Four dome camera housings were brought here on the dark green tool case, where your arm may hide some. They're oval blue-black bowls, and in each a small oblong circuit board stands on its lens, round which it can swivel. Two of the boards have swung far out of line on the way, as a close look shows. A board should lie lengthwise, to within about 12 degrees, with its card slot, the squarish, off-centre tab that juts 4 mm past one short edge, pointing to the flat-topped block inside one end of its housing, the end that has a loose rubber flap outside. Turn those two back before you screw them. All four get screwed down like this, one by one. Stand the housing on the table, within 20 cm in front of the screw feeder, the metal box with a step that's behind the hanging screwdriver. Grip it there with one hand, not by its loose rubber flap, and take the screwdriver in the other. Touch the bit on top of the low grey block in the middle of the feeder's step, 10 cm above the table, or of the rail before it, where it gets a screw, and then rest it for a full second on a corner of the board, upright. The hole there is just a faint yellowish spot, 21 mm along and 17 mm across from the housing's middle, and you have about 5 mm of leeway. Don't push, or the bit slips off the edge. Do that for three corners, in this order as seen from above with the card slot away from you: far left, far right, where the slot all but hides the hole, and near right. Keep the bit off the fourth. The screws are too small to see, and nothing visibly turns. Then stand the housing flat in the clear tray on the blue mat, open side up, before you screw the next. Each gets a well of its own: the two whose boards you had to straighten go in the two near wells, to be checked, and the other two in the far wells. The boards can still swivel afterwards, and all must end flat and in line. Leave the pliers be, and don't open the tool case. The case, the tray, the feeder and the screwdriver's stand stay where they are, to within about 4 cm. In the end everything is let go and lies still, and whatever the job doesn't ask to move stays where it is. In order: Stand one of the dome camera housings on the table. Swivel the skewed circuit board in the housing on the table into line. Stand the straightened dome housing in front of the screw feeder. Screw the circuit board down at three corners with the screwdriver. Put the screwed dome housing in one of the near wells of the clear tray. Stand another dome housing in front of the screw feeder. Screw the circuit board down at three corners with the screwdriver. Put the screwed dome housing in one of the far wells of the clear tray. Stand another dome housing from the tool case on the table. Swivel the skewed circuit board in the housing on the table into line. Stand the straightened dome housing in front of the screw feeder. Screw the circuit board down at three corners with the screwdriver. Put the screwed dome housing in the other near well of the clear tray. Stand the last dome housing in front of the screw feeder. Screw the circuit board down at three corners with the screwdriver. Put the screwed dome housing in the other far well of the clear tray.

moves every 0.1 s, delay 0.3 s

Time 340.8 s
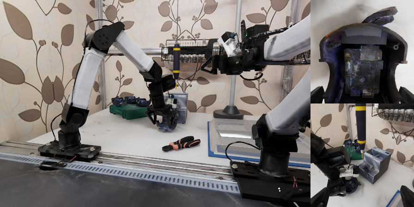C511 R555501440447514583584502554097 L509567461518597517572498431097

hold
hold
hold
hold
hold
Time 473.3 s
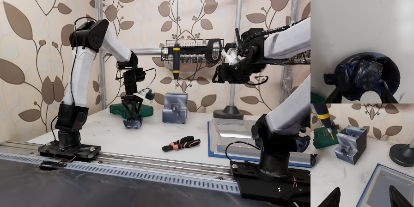C511 R566512441474534590596503527066 L475557473511599499454504411050

R482476497513486503500 L496499496498513507500
R485480497511489502500 L496499495497509506500
R487480497510491502500 L496499494497508505500
R489481496509491502500 L496499494497508505500
R489481496509491502500 L496499494498508505500
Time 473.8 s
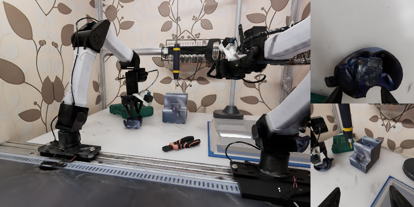C511 R560507440458524587590503543066 L475557474505600501439504421050

R488481496509491503500 L497499494498508505500
R490482496509492502500 L497499494498507504500
R492483497508494502500 L497499494497505504500
R495486497507496501500 L497499494497503503500
R496487497506497501500 L497499494497501503500
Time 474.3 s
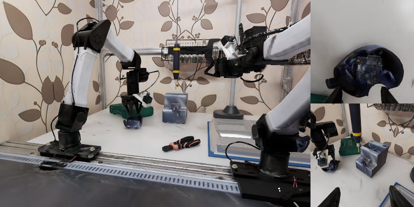C511 R557505440450520584586504550066 L474557474502600502432503427050

R497488497506498501500 L498499494496501503500
R497488497505498501500 L498499494496500502500
R498490497505499501500 L498499494496500502500
R499492497503499501500 L498499495497500502500
R499496498 L498500496
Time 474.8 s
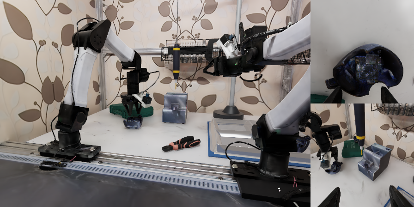C511 R555503440447517583585503553066 L474557474501600502429502429050

L499500498
hold
hold
hold
hold
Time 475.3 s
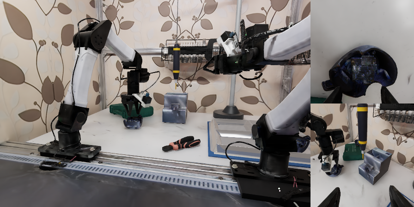C511 R555501439446514583584501554066 L474557473499600499429499429050

L500505501
L499510500
L499515500501501499500
L498518499
L498517499
L499512501
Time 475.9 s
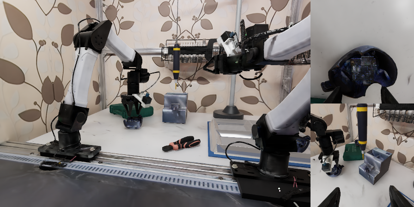C511 R555501439446514583584501554066 L474557473499600499429499429050

L499511502
L499511501
L498510500
L498508499
L498508499
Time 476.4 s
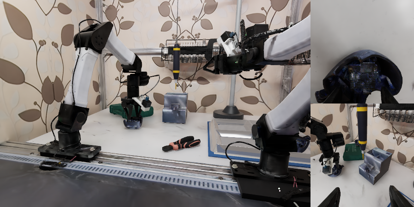C511 R555501439446514583584501554066 L474561472499600500429499430050

L498509499
L497510499
L497511499
L497510499
L498508499
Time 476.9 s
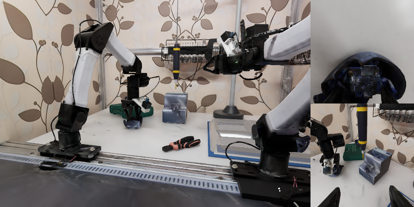C511 R555501439446514583584501554066 L474563473500600500429500430050

L498506499
L498505499
L497505499
L497505498
L498504498
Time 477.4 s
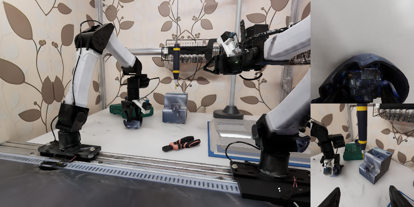C511 R555501439446514583584502554066 L474564473500600500429500430050

L499502499
hold
hold
hold
L500500500500500500481
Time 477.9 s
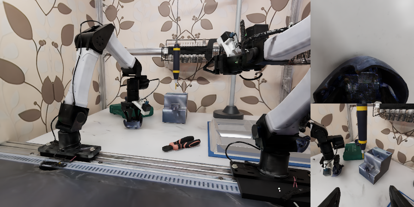C511 R555501439446514583584502554066 L473565472499600500428499430050

L500500500500500500481
L500500500500500500489
L500500500500500500492
L500500500500500500492
L500500500500500500492
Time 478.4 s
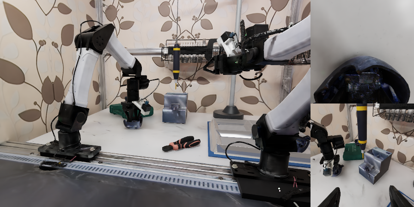C511 R555501439446514583584502554066 L474565472499600500428500430039

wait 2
L500498500
L500497500
L500496500
L500494500
L500494500
L500494500
L500494500
L500494500
L500494500
L500495501
L501495502
L501496502
L501497502
L501497502
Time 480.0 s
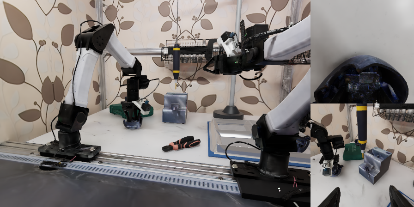C511 R555501439446514583584502554066 L473565471499600499428498430039

L501498501
L501498501
L501498501
hold
hold
hold
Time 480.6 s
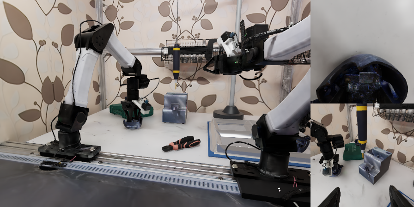C511 R555501439446514583584502554066 L473564472499600499428499430039

hold
L500501501
L500502501
L500502501500491500490
L500502501500483500490
L500502500500467500490
L500502500500454500490
L500502500499444500490
L500502500499440500490
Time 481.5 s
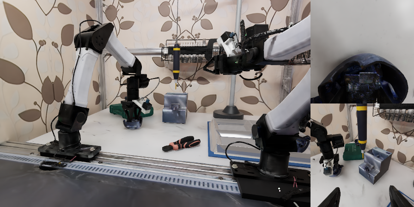C511 R555501439446514583584502554066 L473564472499600500434499425039

L500502500499438500490
L500502500499437500490
L500502500499436500490
L500502500499435500490
L500502500499435500490
